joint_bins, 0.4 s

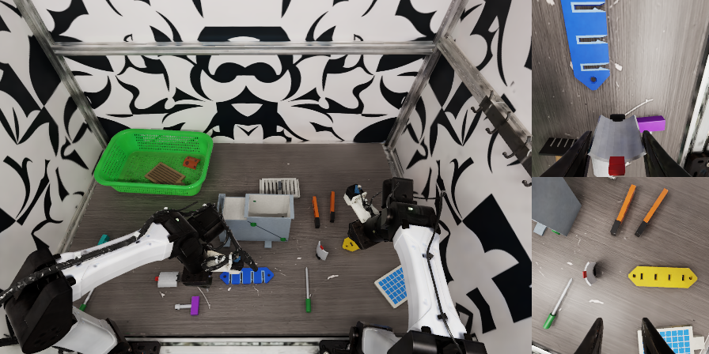R joints -10 69 63 -64 -14 -32, 261 -307 175, 38 17 -91, 42 -91 0, 32. L joints -45 89 63 -59 8 46, 176 92 82, -6 -13 -99, -100 1 6, 44. Camera -108 -57 884, 62 -1 -79, -1 -100 1

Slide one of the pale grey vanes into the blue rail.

128 128 128 128 128 128 90 108 136 126 145 128 107 0
